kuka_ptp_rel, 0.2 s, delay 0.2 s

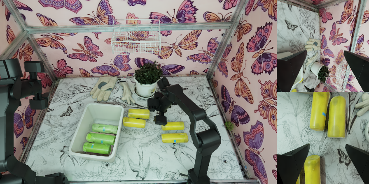R joints 16 107 85 -57 -18 -70, 362 -142 96, 8 35 -93, 100 -4 7, 80. L joints 10 80 106 -64 9 -82, 357 340 374, 78 -2 -62, 62 -3 78, 86. Camera -121 -52 883, 63 0 -77, -2 -100 -1

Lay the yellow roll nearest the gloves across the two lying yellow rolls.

R: PTP_REL {A1 0.79, A2 1.21, A3 1.02, A4 0.99, A5 -0.19, A6 1.07}
